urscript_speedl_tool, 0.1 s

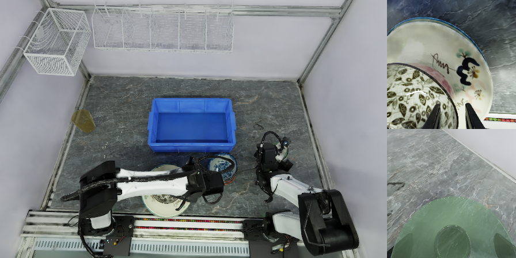R 350 870 384, 52 57 63, 77 0 -63, 94. L -43 843 227, -21 95 23, 94 26 -23, 28. Camera 930, 1 86 50, 100 -1 0

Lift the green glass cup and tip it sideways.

speedl(in_tool([0.000, 0.000, 0.000, 0.00, 0.00, 0.00]), a=5) # right
rq_move(0) # right
speedl(in_tool([0.001, 0.001, -0.003, 0.00, 0.00, 0.00]), a=5) # left
rq_move(175) # left
